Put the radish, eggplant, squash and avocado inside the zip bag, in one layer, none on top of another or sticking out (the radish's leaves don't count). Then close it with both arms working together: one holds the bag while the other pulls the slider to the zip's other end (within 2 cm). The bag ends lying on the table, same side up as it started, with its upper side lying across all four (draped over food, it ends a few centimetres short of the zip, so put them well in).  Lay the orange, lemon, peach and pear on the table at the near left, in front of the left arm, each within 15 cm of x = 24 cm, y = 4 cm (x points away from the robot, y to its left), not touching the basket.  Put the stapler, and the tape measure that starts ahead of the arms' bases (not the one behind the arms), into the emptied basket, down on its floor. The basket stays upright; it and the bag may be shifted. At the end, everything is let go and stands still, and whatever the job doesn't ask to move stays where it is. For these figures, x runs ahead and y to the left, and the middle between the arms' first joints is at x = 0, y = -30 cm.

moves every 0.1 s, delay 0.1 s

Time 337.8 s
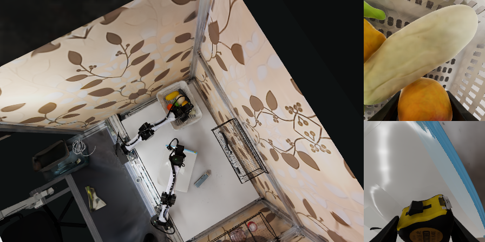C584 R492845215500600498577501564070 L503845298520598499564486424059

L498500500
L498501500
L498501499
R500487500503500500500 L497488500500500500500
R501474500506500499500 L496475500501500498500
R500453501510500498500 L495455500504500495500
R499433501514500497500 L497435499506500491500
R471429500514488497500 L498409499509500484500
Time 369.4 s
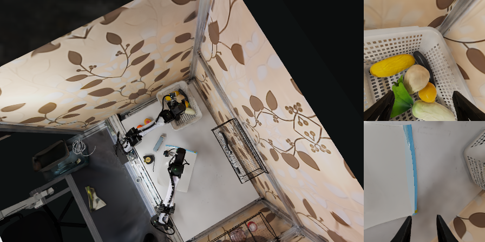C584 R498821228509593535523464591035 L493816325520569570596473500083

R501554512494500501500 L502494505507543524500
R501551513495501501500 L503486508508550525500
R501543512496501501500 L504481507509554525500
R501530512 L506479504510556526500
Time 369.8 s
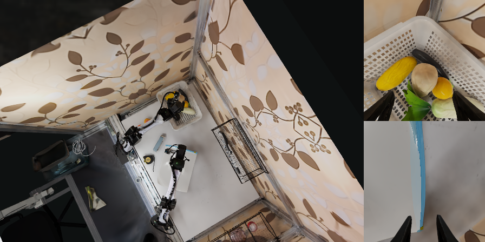C584 R499839229506597525523474594035 L492821327527574562592499461083

R502520513 L508476502510558526500
R502514515504501499500 L509476501510558526500
R502514515504501499500 L508482501509558527500
R502516513 L504495499506552526500
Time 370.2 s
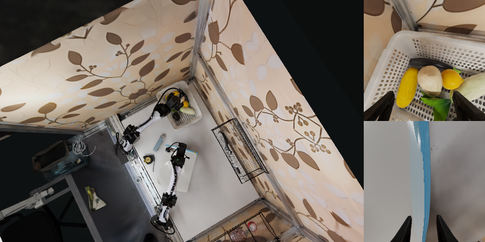C584 R499845231506597525523474594035 L493815330536576554564522426083

R501517510 L501506496504547526500
R500511508 L499507493502538521500
R500505507 L498502493501532516500
R500506506 L498498493500524511500
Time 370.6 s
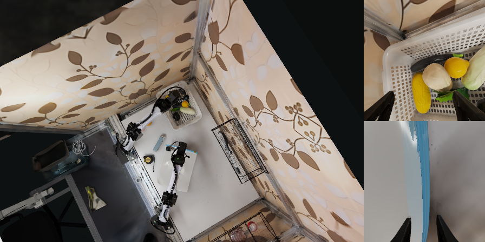C584 R499848232507596526523473593035 L494816332536583542519538409083

R500506504 L499495495499518507500
R499506503 L499496495498511503500
R499506503 L499496495498507501500
R499506503 L499497496497505500500
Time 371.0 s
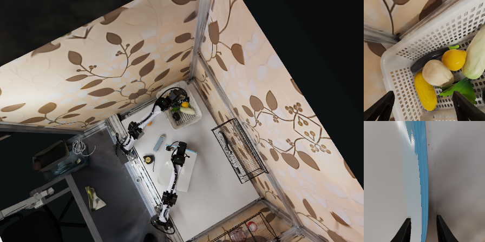C584 R500848233507596527524472593035 L493816331535585539505540408083

R499505502 L500496497497504499500
R499505502 L501495497497503498500
R499505501 L501495498498502498500
R499504501 L501497499
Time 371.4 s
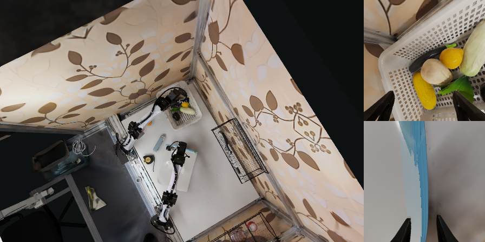C584 R500848233507596527524472593035 L493816331536586536503538408083

R499504501 L501497499
R499504500 L501498500
R499504500
R499504499
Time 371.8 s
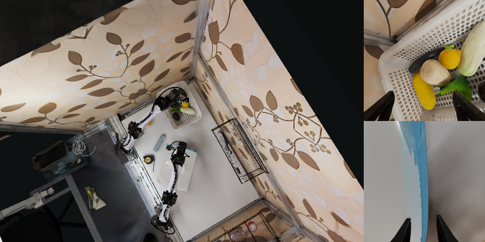C584 R500848234507596528524471593035 L494815330538586535502537407083

R499504499
R499504499
R499503499
R499503499
R499503498
R499506498 L500502501495488495500
R499509498 L500503502489476490500
R499509498499499500495 L499506502482462484500
R499510497498499500495 L499507503478452481500
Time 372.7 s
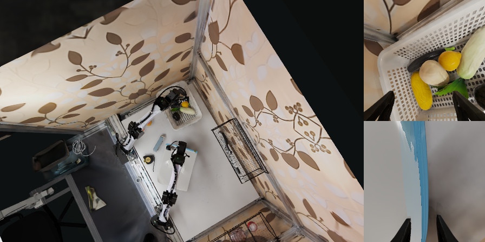C584 R500848235507596529524470592034 L493815330538586535514532406083

R499510496498500500490 L499510504475446478500
R499509495497500501490 L499511504473442477500
R499509495497500501490 L499519503473442478500
R499508493497500501490 L499526503473443479500
